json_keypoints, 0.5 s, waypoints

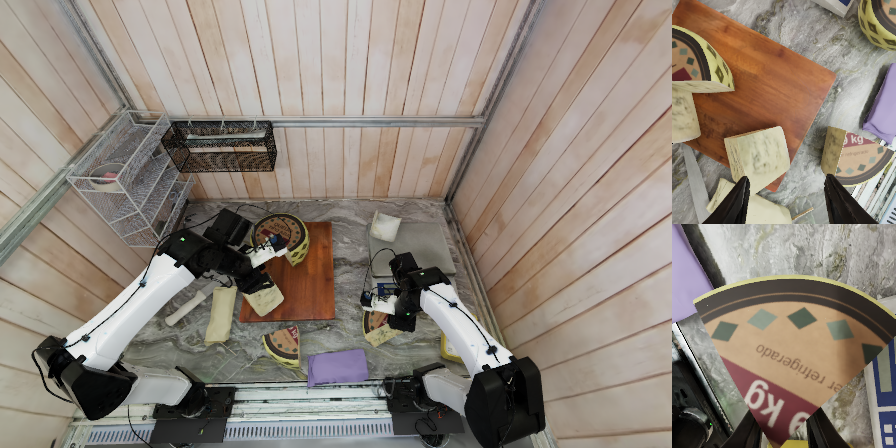R 174 -238 102, 2 14 -99, 96 -27 -2, 28. L 250 110 237, 23 -40 -89, -87 -49 0, 57. Camera -114 -66 890, 63 -2 -77, -2 -100 0
{"right": {"points": [171.7, -255.6, 221.1, 150.7, -231.6, 103.0, 196.8, -244.8, 101.9]}, "left": {"points": [223.4, 158.1, 343.7, 216.8, 90.7, 237.4, 284.0, 128.6, 237.2]}}

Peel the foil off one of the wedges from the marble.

{"right": {"points": [186.2, -221.9, 232.1, 169.2, -194.2, 114.1, 215.4, -208.7, 114.0]}, "left": {"points": [223.5, 158.0, 343.9, 217.1, 90.8, 237.5, 283.8, 128.5, 237.3]}}
